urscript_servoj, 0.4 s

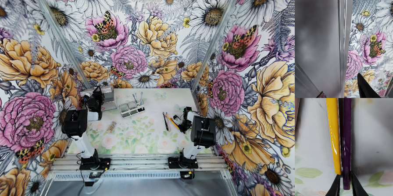R joints -12 95 48 -44 -1 -48, 244 -355 13, -2 1 -100, 58 -81 -2, 23. L joints 4 109 48 73 0 -89, 512 337 246, 98 6 21, -21 -2 98, 52. Camera -149 -51 902, 65 -1 -76, -1 -100 0
servoj([-0.2063, 1.6600, 0.8386, -0.7645, -0.0105, -0.8315]) # right
rq_move(193) # right
servoj([0.0670, 1.9024, 0.8385, 1.2744, 0.0006, -1.5566]) # left
rq_move(113) # left

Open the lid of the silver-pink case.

rq_move(192) # right
servoj([0.0665, 1.9188, 0.8801, 1.3676, -0.0044, -1.5634]) # left
rq_move(112) # left
